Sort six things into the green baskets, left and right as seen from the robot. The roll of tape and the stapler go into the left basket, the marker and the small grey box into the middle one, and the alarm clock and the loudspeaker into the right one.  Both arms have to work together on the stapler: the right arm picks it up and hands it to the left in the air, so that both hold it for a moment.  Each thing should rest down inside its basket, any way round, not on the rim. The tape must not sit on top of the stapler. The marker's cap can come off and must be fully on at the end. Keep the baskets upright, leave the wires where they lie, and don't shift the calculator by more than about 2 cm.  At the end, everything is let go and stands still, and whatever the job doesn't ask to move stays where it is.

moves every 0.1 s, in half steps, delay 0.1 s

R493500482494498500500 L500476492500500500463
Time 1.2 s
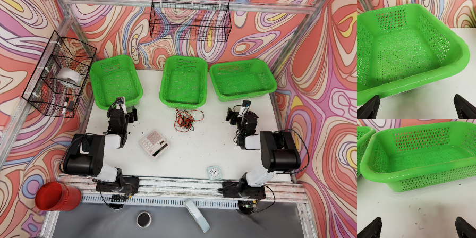C563 R583722379504537593600504494091 L428718379488539591599508510091

R484498465486496501500 L499452486500500500463
R477496445480494501500 L495422484502492500480
R471494437478492499500 L491404486502484498500
R471508441476492499500 L490422490498480498500
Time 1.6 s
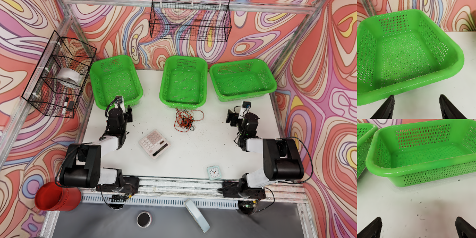C563 R582719375502541591600504495091 L428711377487537592599508511055

R471522429466492500500 L482432491496470496500
R468528419460492498500 L473440489492460496500
R466524407458492498500 L468434491494454494500
R465524402456492498500 L464420492498450494500
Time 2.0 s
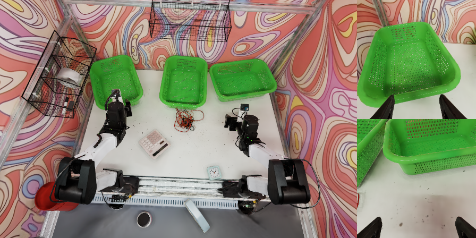C563 R576717366498550587600504501091 L427698377477537590597506522055

R469530399454494496500 L457422490500446494500
R471530397452494496500 L457426488500446496500
R471520401454494494500 L457432488500444496500
R474508405458496494500 L457440490498444498500
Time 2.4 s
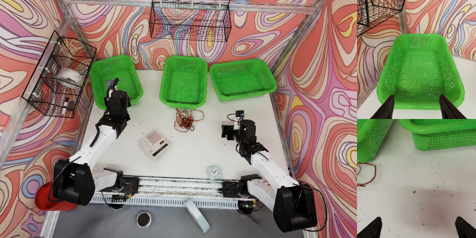C563 R570719351493565576600503507091 L424684378459536584590503543055

R474502407460496494500 L457444488496444498500
R476502405460498494500 L457442486496444498500
R479502403460498494500 L455440484498446498500
R479498403460498492500 L455440482498446500500
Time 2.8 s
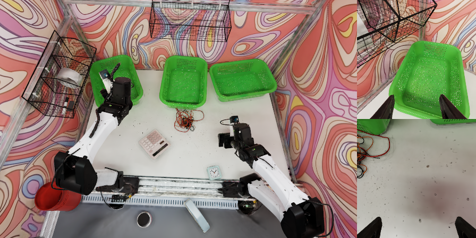C563 R563719338490578562599502513091 L420673380442537572578500563055

R481496403462500492500 L455444480498446500500
R482494405461500490500 L453446480496446502500
R486494405463502490500 L451448478496446502500
R488492406463504488500 L447450476494446502500
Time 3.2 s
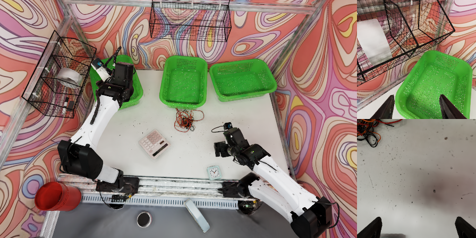C563 R557719324489588547598502519091 L416662383428537558562496579055

R488492406463504488500 L435456475494446502500
R488490408465504488500 L425462471492446502500
R490492414467504488500 L420478466490452502500
R492492422471506487500 L428490465488460503500
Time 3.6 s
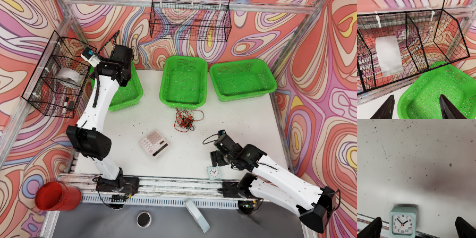C563 R552718310490595531597502524091 L409654385418539541541492591055

R495490434473508489500 L438498465486468503500
R500490456482508493500 L459496470488478505500
R500490464484508495500 L465500476488482505500
R498490466486504495500 L469502477490486504500
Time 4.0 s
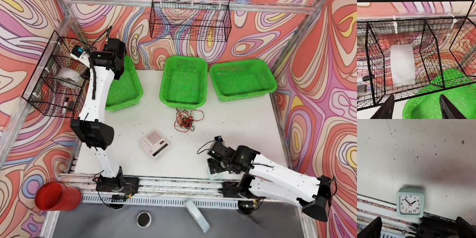C563 R550718302495598520597500524091 L401653383414542528528493596055

R494488466486502497500 L467502484492486504500
R495488470488502497500 L469504483492488504500
R499490474490502496500 L473502487492488502500
R499490474490502496500 L475504487492490502500
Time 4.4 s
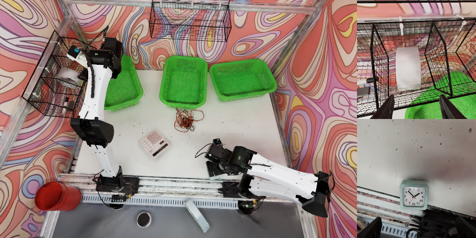C563 R549718298497599515597500524091 L398653383413543524523493597055

R499488474490502496500 L475504489492490502500
R497488476490500496500 L475506487492490502500
R499488482492502496500 L481506489492492502500
R501490486494502496500 L488504491492494502500
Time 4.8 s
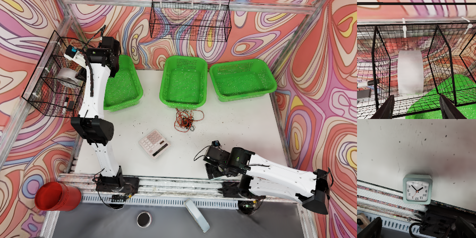C563 R548717295497599512597500525091 L395653383412543521520493598055

R504490490 L491504488492496502500
R506490492 L492502490494496502500
R506490494 L491502488494496502500
R504490494 L492504490492496502500
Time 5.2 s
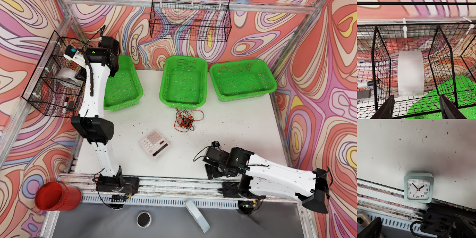C563 R547717294497599511597500524091 L395653382412543520519494598055

R504492496 L492502490494498502500
R504496496 L494502494
R504498498 L496500496
L498500496
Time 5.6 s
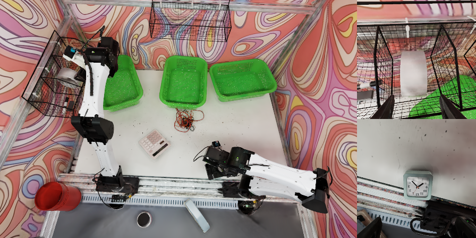C563 R548716294498600510597499524091 L394654382412543518518496598055

L498498496
L498496496
L498492496
L500490496
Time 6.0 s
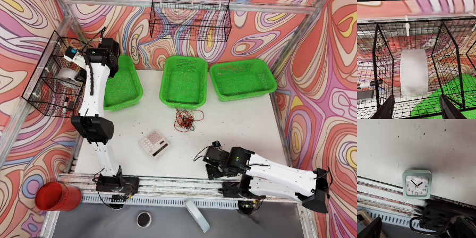C563 R548716293499600509597499524091 L394655382412544517518497598055

L500490496
L500490496
L500490496
L500492496
L500492498
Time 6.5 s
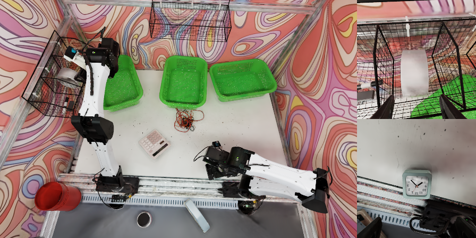C563 R548716293499600509597499524091 L394655381411543517518498598055

L500496500
hold
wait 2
R498518502 L488500503500498500500
R496534504 L476498503500496500500
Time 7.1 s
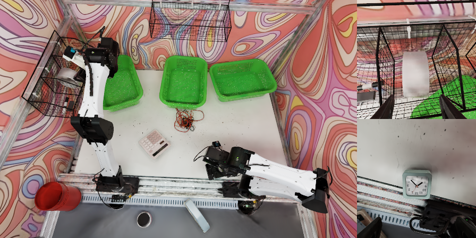C563 R548716293499600509597499524091 L394654381411543518518497598055

R496560504500504500500 L466498504500494500500
R500580504 L462498506
R500584504 L464500510500496498500
R494576506502504502500 L471502513
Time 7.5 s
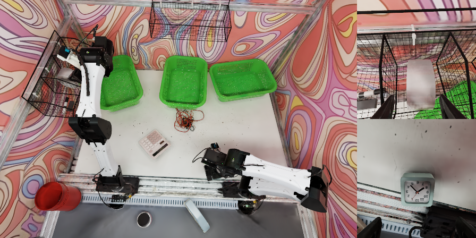C563 R548724293500600509597498524091 L388653380410542514515497599055

R490562508502504504500 L477504513500498498500
R492552508 L487516517
R494544506 L493524518
R500540504 L497528520
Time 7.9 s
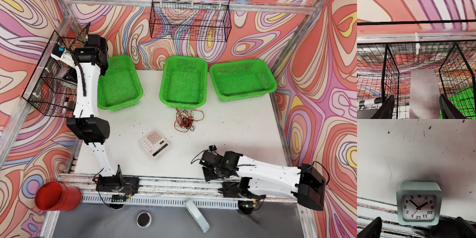C563 R547732294500600509597498523091 L384651380410541513513496599055

R502536502 L497530516
R504532502 L497526514
R506530500 L496522510
R508530500 L496518508
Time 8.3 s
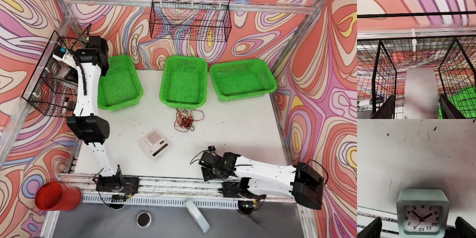C563 R546736295499600510598499522091 L383654381410541512513498599055

R510532498 L496514506
R510528498 L498508504
R510522498 L500504504
R510516498 L502504504
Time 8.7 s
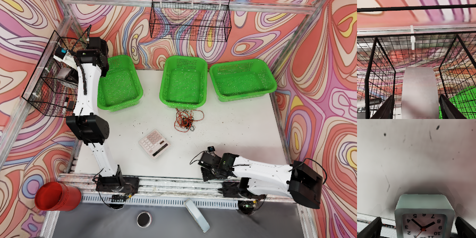C563 R546739295498599510598500522091 L383656382410541512513499599055

R512514497 L502506502
R514514495 L502506502
R516514495 L502506502
R514512495 L502504502
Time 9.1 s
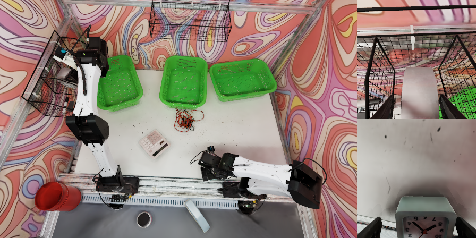C563 R546739295498599510598500521091 L383656382410542513513498599055

R508506498 L502504502
hold
hold
hold
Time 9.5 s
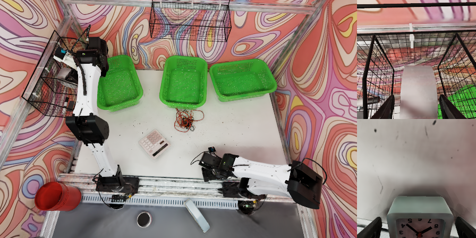C563 R547740295499600509598499521091 L383656382411543513513497599055

hold
R500500498500500500460 L500500500500500500460
R500500498500500500460 L500500500500500500460
R500500498500500500460 L500500500500500500460
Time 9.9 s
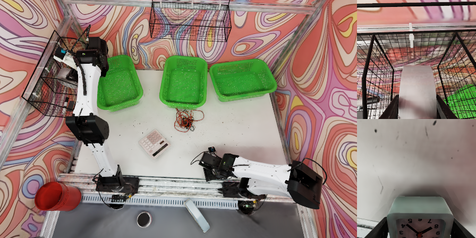C563 R547740295499600510598499522067 L383657382411543513514497599041

R500500500500500500460 L500500500500500500460
R500500500500500500460 L498500500500500500460
R500500500500500500460
hold
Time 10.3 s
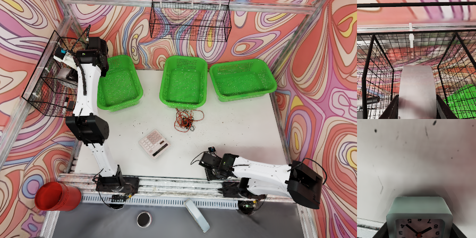C563 R547740295499600510598499522060 L383657382411543514514497599041

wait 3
R500470500 L500490502
R502440500 L502478504
R498440500 L502478504
R501430514502502502490 L510470506498506506490
R509432524502502498490 L518474509492510508490
R518428545504502496490 L536458508493516512490
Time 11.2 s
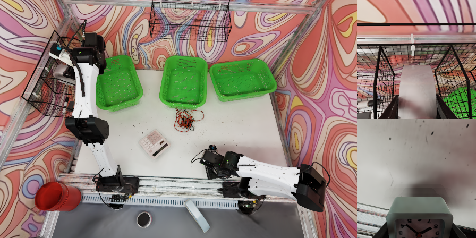C563 R547733296498599510598500521060 L383651382411543516515494599041

R519426561508498498490 L548438506499520516490
R523436573510496498490 L562428503501522518490
R526444575512492497490 L562420495505520520490
R526450581514490495490 L562426493505518518490
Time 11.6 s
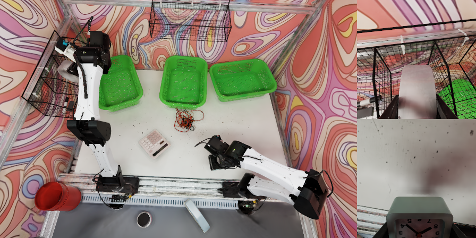C563 R550724305498599512599500515060 L391646383412540525526498596041

R524454583514488495490 L562434495507518516490
R524454587514490495490 L564446505506520510490
R522454591516490497490 L567456513506524508490
R522454593518490497490 L567468525506526502490
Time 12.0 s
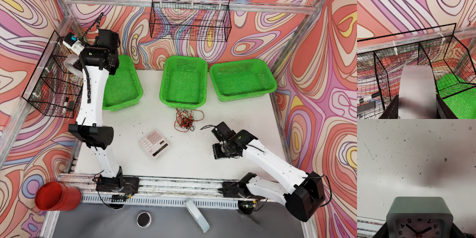C563 R554719317499599516599499515060 L401639384414536536538499592041

R520456595518490497490 L568480533506528498490
R521456599520490499490 L566498543504532492490
R521456603520492499490 L564508551503534488490
R523456605522492501490 L561520555501534486490
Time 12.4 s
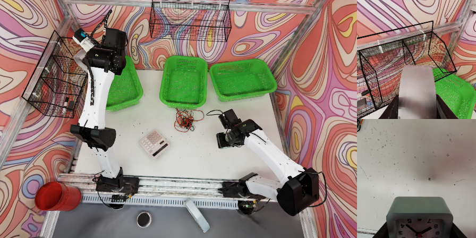C563 R559715329500598520599497515060 L410638388420538547550498586041

R521458605520492501490 L559528559501534484490
R521458605520494501490 L553536562499534484490
R521460605520494501490 L549540562499534484490
R523460605522494503490 L543540562499532486490
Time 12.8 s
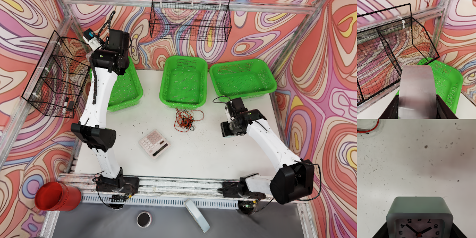C563 R565711342502597525599495514060 L417645395431545556562498578041

R523460605520494503490 L537538560499530486490
R523460605520494503490 L527538561501526488490
R523460607520494503490 L517542561499524488490
R525464607520494503490 L513550561498522490490
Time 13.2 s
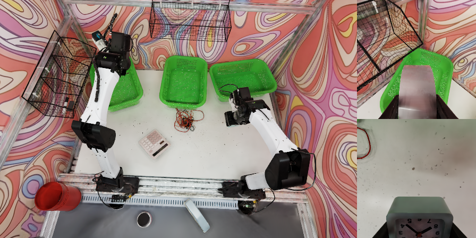C563 R571708356502596529599494514060 L421653402442552562572498569041

R527464605520496503490 L513552563498522490490
R527466607520496503490 L513562567496520490490
R527466609520496503490 L511572570492520492490
R527466607520496503490 L511580572492520492490
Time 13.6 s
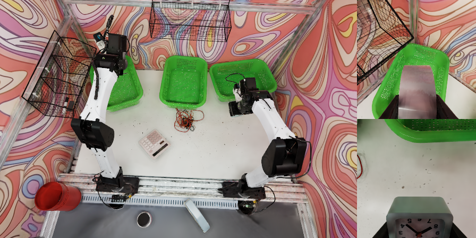C563 R576706369502594533599493513060 L420660407450557565578497563041

R527468607518496503490 L509584570490520492490
R529470607518496503490 L509580568490518492490
R529472607518496503490 L509576568492518492490
R529476603516498503490 L509574568492518492490
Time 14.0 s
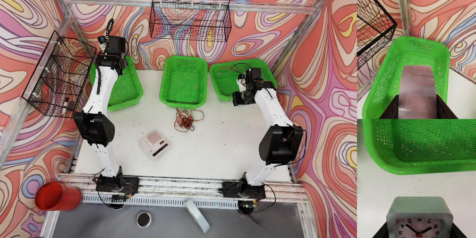C563 R582705383502593538599493512060 L419672414456564563582499557041

R529478603514498503490 L507568568496518492490
R529482601514498501490 L505564568496516494490
R530492595512496501490 L505558568498516494490
R532502589508496502490 L505558568498516494490
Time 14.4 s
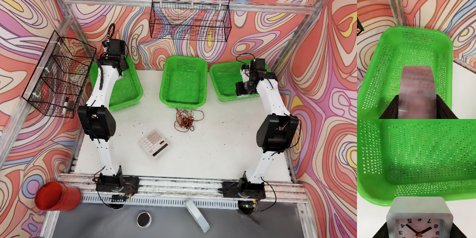C563 R588704398502590543599493510060 L418684420462570560586501552041

R532516583508496502490 L505560566498516492490
R532524581506498500490 L503562566498516492490
R529536573506496500490 L503564564498514492490
R530540575508496498490 L505566562496514494490
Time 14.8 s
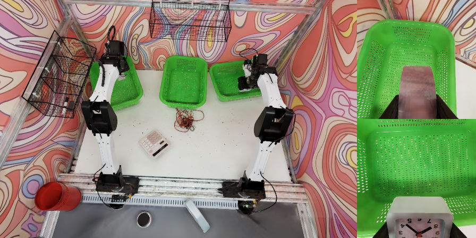C563 R594709410503590543599492510060 L417694426468575558589501547041

R529546569506496498490 L505570558496514494490
R531548571508496498490 L507572554496512494490
R527552567508496498490 L506578544494510494490
R521552557506498498490 L506574540496508494490
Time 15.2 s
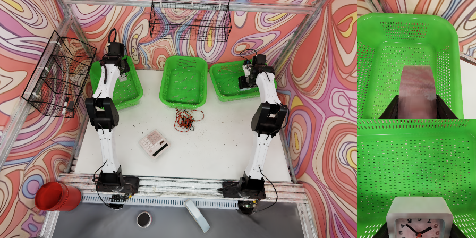C563 R599719418504591542599491511060 L417704432473578557591501542041

R514536547508498498490 L505558532498508496490
R508526540508498498490 L505546528500506496490
R506520534508498498490 L505536528504504498490
R506516534510498498490 L505534528506502498490
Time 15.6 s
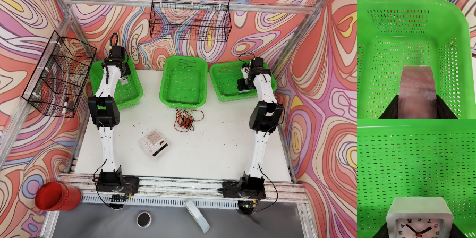C563 R601728421504592539599491511060 L416712433475581553592502540041

R505516532510498498490 L507538528
R505514530508498498490 L507544522
R505514526508500498490 L507548518
R505516524508500500490 L507550518
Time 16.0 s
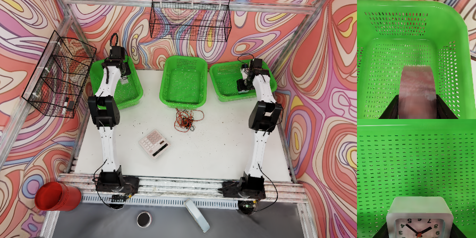C563 R601731423504592540599490512060 L416713435475580555592501540041

R505514522508500500490 L507546518
R505518520508500500490 L507544518
R503522518506500500490 L507544518
R503518516506500500490 L507538518
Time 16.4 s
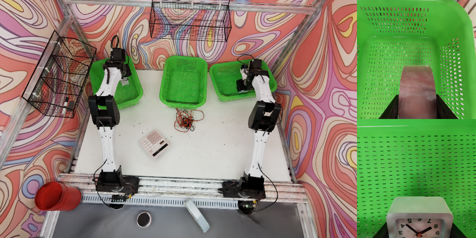C563 R601733424504591540599490512060 L416716435475580555592501540041

R503510518506500500490 L507530518
R503508516506500500490 L507530518
R503506516506500500490 L507532516
R503508516506500500490 L507532514
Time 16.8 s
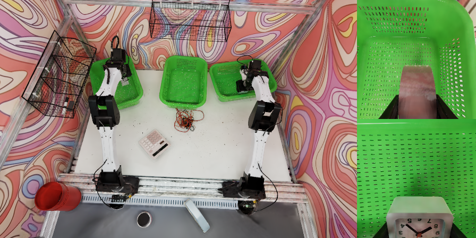C563 R601734424504591541599490511060 L416716435475580555592501540041

R503508514 L507528512
R503508512 L504518508
R500510508 L504506506
R500508504 L504496504
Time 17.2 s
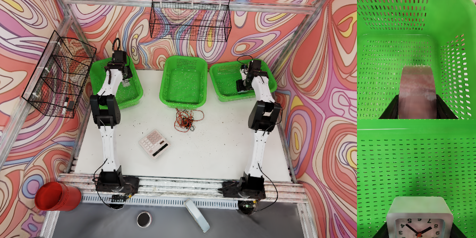C563 R601734425505590543599490511060 L417720436476580555592500539041

L504496502
R500494502
R500492502
R500494500
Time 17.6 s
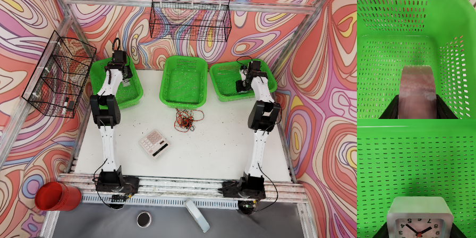C563 R601736426505590542599490511060 L417720437476580555592500539041

R500494500
R500494500
R500494500
R500494500
R498494500
R498494500
R498494500
R498494500
R498494500
R500494500
R500494500
R500494500
R500494500
R500496500
R500496500500500500521 L498502498498500500520
R500496500500500500521 L498502498498500500520
